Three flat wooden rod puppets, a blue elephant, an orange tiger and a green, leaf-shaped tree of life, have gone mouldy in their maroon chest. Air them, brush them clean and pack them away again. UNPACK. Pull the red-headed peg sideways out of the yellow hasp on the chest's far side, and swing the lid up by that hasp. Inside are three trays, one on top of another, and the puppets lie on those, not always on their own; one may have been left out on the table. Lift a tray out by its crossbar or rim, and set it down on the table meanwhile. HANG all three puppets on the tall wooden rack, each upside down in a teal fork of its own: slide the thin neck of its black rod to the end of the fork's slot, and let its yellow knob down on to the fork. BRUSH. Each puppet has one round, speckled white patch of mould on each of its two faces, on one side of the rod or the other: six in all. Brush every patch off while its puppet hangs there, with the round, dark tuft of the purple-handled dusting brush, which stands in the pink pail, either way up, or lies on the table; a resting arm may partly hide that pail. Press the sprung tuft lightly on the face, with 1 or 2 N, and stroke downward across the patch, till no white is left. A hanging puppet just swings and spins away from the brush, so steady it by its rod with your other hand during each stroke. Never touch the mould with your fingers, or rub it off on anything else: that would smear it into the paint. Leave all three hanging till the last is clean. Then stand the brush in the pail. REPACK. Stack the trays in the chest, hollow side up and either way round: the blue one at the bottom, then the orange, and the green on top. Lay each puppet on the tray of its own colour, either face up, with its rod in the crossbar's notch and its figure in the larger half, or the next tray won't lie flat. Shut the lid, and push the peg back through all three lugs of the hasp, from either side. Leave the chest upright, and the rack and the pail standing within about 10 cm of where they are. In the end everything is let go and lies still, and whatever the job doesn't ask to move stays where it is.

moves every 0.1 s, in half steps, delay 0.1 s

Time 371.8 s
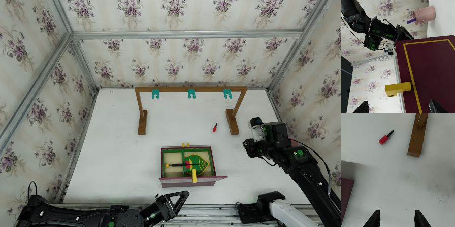C552 R588681353487577563598499521038 L518664297584500554486597521066

L539496536
L534484524501506496500
L529468514501510490500
L524456512502508486500
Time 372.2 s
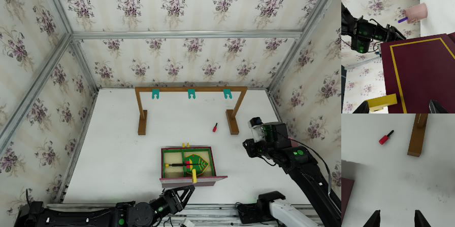C552 R588681353487577563598499521038 L523669303583506555480596521066

L521454513502506486500
L517456507502504488500
L514460509502504488500
L513460513501502490500
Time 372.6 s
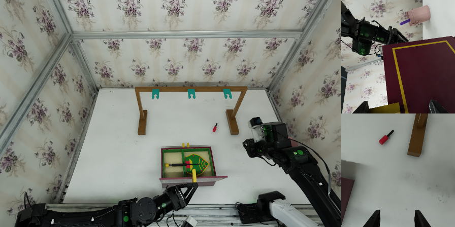C552 R588681353487577563598499521038 L525668305585505553482596521066

L513462517501500490500
L513462517501500490500
L508464515501498490500
L505464512503498490500
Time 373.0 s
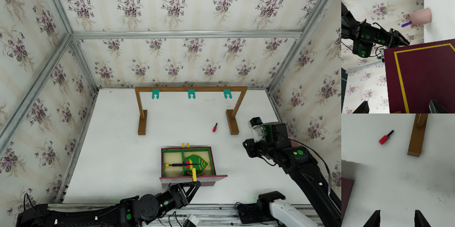C552 R588681353487577563598499521038 L528668306586505551482596521066

L501464509503496490500
L501466509502496492500
L499466510501496492500
L499466508501496492500
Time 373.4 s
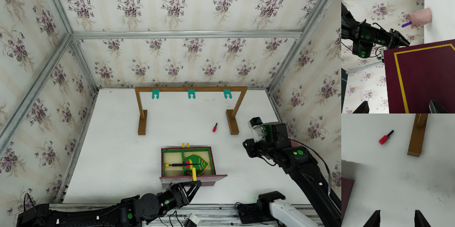C552 R588681353487577563598499521038 L528667306586504551482596521066

L499476508500496494500
L498486506
L497496503
hold
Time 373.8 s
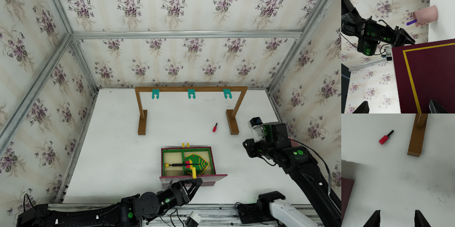C552 R588681353487577563598499521038 L529664307586502551485596522066

hold
hold
L500500500500500500460
L500502500500500500460
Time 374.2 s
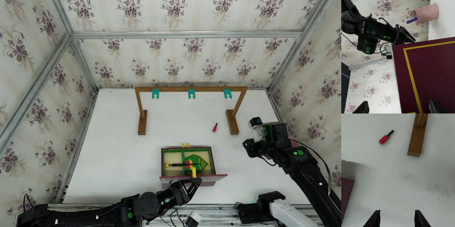C552 R588681353487577563598499521038 L528664307585501552485596522056

L501504498500502500460
L500508500499500502460
L500508500499500502460
L500508500499500502460
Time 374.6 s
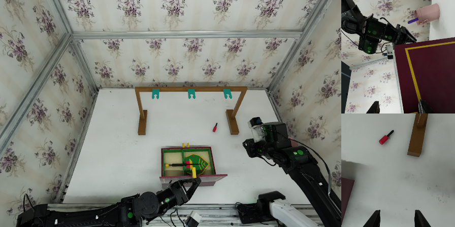C552 R588681353487577563598499521038 L528663307585501552486597522042

L499506523483500501490
L496506545468500500490
L497506562454500500490
L495510568448500500490
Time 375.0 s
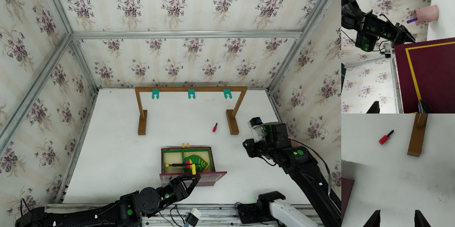C552 R588681353487577563598499521038 L528662311586504552487598513042

L494512570448500500490
L492514569446500499490
L493518567445498501490
L493522567445498501490
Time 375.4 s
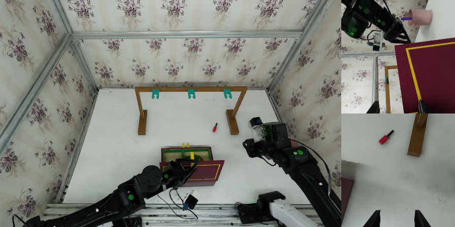C552 R588681353487577563598499521038 L527662322586516549489598486042

L494530565445500501490
L495536561445502501490
L494540557445502501490
L495542555445502501490
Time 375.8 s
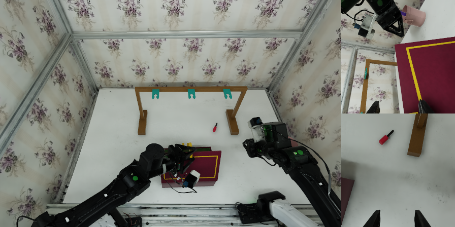C552 R588681353487577563598499521038 L527664334585528544491591459042

L494546553445502501490
L494550553445502501490
L493552548445502501490
L493554546445502501490
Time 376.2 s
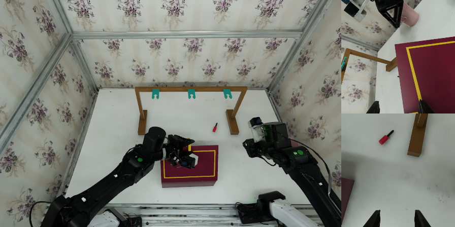C552 R588681353487577563598499521038 L526670343586538535492576436042

L493558542445502501490
L492560539444502499490
L493562535444502499490
L492562531444502499490
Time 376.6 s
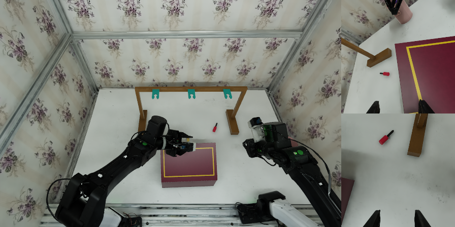C552 R588681353487577563598499521038 L526678351586546524494555417042

L491566527444502499490
L490566524446502499490
L490564518448502498490
L490558511454502498490
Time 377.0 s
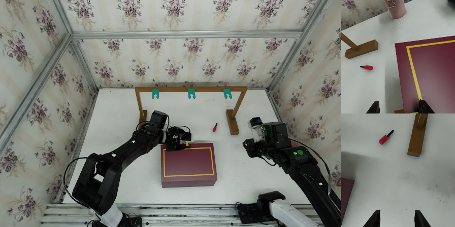C552 R588681353487577563598499521038 L525688357586550511494530405042

L491548508461502498490
L491532501472502497490
L491528501475502498490
L490526499478500497490
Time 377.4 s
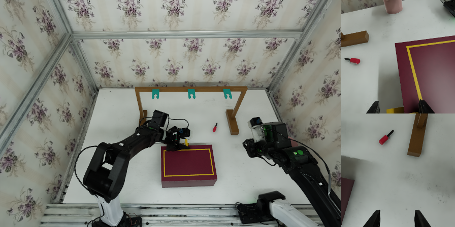C552 R588681353487577563598499521038 L525694359586550502495514401042

L490528499475500498490
L490526499476500496490
L490528499475500498490
L489528501475500498490
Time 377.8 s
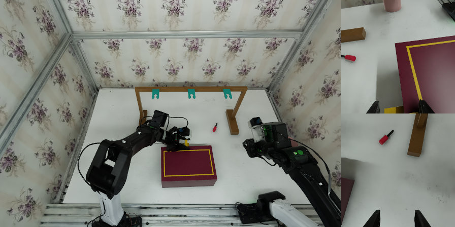C552 R588681353487577563598499521038 L525697359587550499495508400042

L489528501475500498490
L490522499480500498490
L490518497484500499490
L490518497485500500490
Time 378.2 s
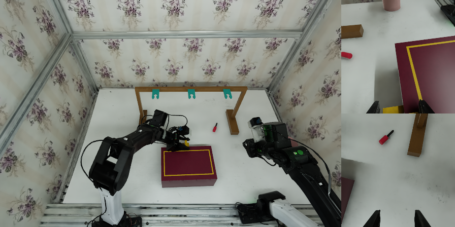C552 R588681353487577563598499521038 L525699360587549496494502400042

L489518496485500500490
L491518495485500500490
L489518494485500500490
L489518494487500500490
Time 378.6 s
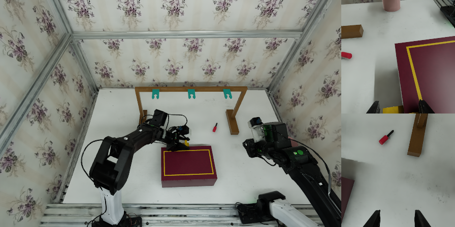C552 R588681353487577563598499521038 L525699360587548496494501400042

L492518493489500501490
L491516495492498504490
L491516495494498504490
L491516495494498504490
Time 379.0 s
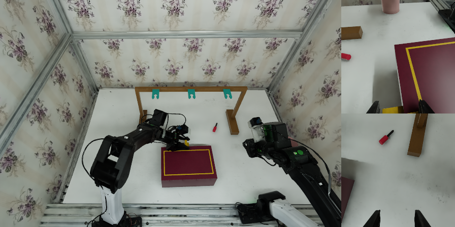C552 R588681353487577563598499521038 L525698360588547494494500400042

L491516495494498504490
R486512523493510502500 L493516496494498504529
R474526548487520502500 L493516496494498504529
R472522554487522502500 L493516496496498505526
R466518567491530503500 L493482496
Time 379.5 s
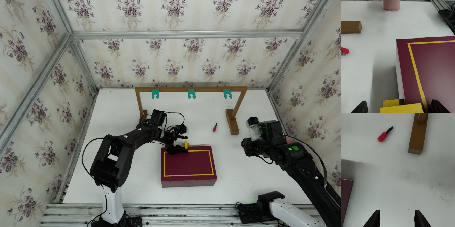C552 R586685355490581557599500517038 L523700360588547493496494400069

R466508573496536505500 L485462493506504502500
R468496567503532505500 L482454496508504502500
R467506571501534504500 L472436497510500501500
R463514570499538504500 L468418496513496500500
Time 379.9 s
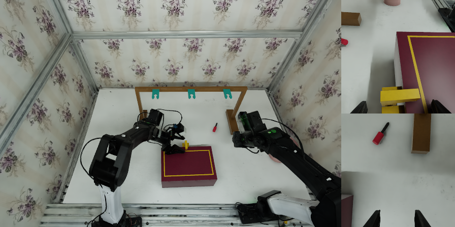C552 R581691364497586550600501504038 L519701359586550492498488401070

R465512564499534504500 L474410496516496497500
R462518566497534501500 L470412495517488499500
R464518566497536501500 L468428490514482502500
R463518562498534499500 L471444486510480503500
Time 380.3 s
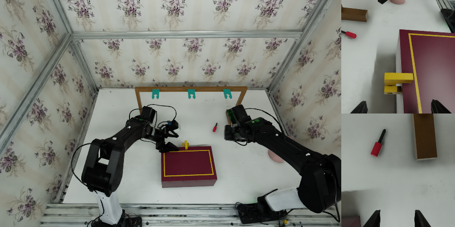C552 R575696373505589545599501489038 L511694359585553498506488401070

R464524560496534499500 L466452487505476504500
R464526560494536498500 L465454491505472504500
R465524556494534498500 L469456492507474504500
R466530554490534497500 L468452494510472503500
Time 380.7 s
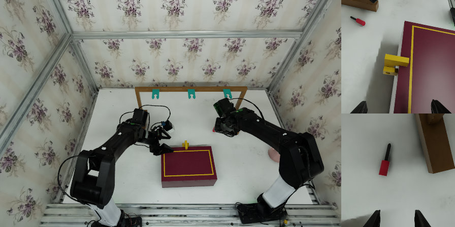C552 R568701384511590541596501473038 L503693356581558507521484404070

R469534551489536496500 L468452496511470504500
R472532548489534494500 L470456496511472504500
R485524520492524493500 L463454497511466504500
R499512496494514494500 L457454497511462506500
